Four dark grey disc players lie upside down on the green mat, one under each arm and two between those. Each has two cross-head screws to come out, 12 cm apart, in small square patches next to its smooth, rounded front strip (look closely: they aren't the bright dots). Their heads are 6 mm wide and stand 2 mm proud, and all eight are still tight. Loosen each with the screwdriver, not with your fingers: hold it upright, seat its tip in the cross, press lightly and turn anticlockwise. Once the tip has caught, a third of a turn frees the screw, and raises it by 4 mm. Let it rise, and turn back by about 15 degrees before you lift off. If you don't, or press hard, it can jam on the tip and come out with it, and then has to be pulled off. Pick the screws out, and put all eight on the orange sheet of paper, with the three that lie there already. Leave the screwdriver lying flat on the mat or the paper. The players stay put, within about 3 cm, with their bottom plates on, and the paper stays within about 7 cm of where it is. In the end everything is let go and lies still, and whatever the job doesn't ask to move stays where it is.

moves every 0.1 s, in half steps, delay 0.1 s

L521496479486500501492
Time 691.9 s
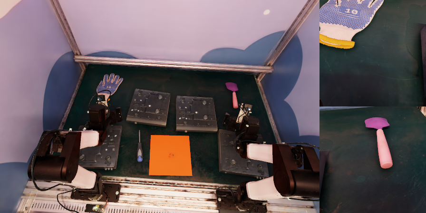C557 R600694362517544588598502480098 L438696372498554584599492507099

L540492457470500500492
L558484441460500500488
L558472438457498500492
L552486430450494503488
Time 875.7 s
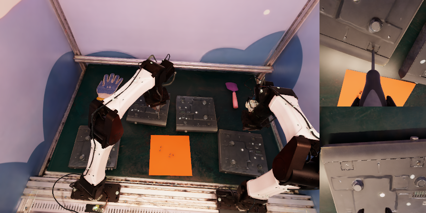C557 R600681337500600502598501482020 L499676362504600503597495524026

L491528492493526508490
L493528490492514506490
L493528490492500506490
L496508495497494502490
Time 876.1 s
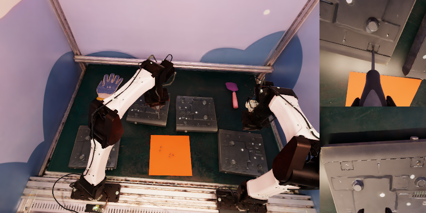C557 R600681337500600502598501482020 L499676362504600503599496516026

L500490500500494500490
L497474500
L497458500
L492458499501512502490
L485468494499528506490
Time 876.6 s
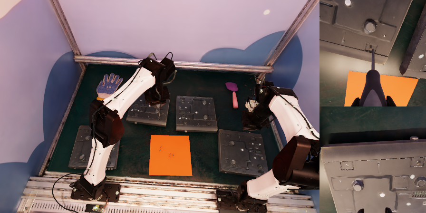C557 R600681337500600502598501482020 L500672364505600505599494516026

L461484492497542510490
L445490497499550511490
L421494503500550510490
L406492502502548509490
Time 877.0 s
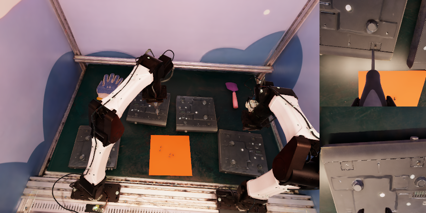C557 R600681337500600502598501482020 L494673363501600501600499495026

L410476504505544504490
L423462509512542499490
L439462509512538499490
L450470503510534500490
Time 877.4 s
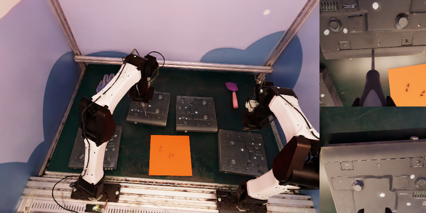C557 R600681337500600502598501482020 L481674365500600499597500477026

L458474502508530501490
L463476501508524501490
L473472501510518500490
L476472501510518500490
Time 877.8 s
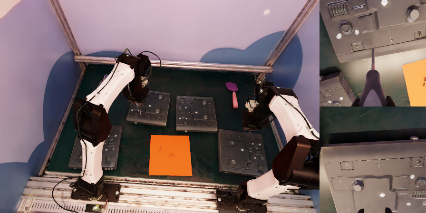C557 R600681337500600502598501482020 L476675365499600499594500466026

L478474501510518500490
L477478503508520501490
L477480503508522501490
L477480503508522501490
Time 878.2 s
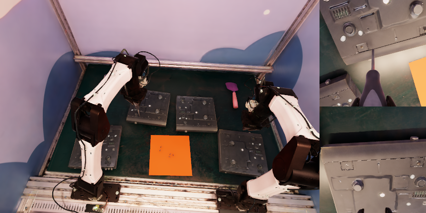C557 R600681337500600502598501482020 L474675366499600499590500457026

L480480500508516501490
L484474499508510501490
L489472499510506500490
L492470499510502500490
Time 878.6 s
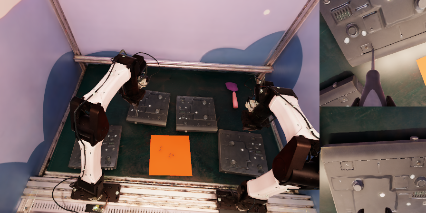C557 R600681337500600502598501482020 L473677366498600499587501451026

L492470499510500500490
L492468499510500500490
L493472498507500500490
L493482498
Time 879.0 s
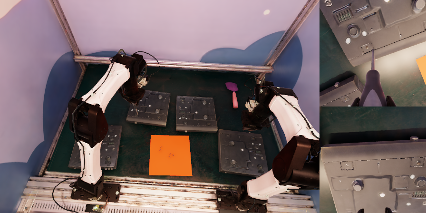C557 R600681337500600502598501482020 L472673366499600503587502450026

L494496499
hold
hold
hold
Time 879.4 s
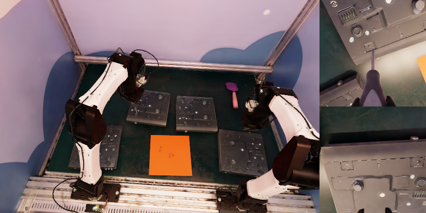C557 R600681337500600502598501482020 L472672366499600503587502450026

hold
hold
hold
hold
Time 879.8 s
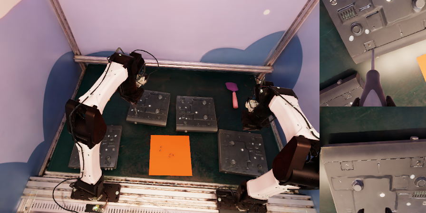C557 R600681337500600502598501482020 L472672366499600503587502450026

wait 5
L501504502
L501504502
L501504502
L501504502
L500504500
hold
